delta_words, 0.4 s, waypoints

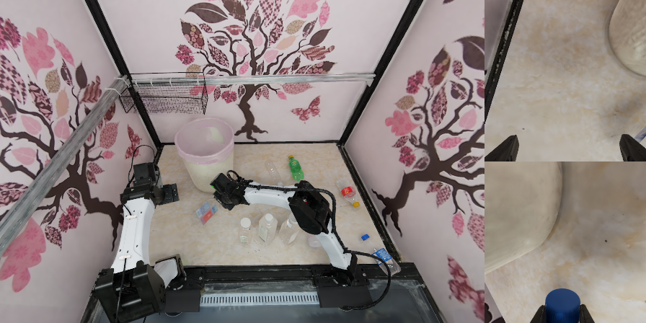R -110 795 467, -40 82 41, 68 57 -47, 25. L -325 679 409, -14 86 50, 96 0 27, 83. Camera 868, -1 75 66, 100 1 0

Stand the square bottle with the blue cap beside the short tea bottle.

R left 1 up 66 near 32 tipaway 21 ccw 3 tipright 7 close 4 L tipaway 0 open 1
